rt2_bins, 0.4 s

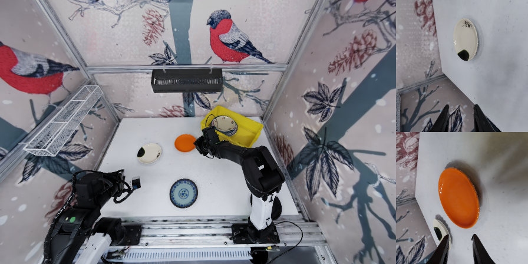R 433 -45 90, 51 52 -68, -48 -48 -73, 30. L 218 297 175, 82 0 -57, -57 1 -82, 30. Camera -52 -56 795, 64 0 -77, -1 -100 -1

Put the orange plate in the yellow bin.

0 127 130 127 128 129 128 172 128 128 128 128 128 128 170
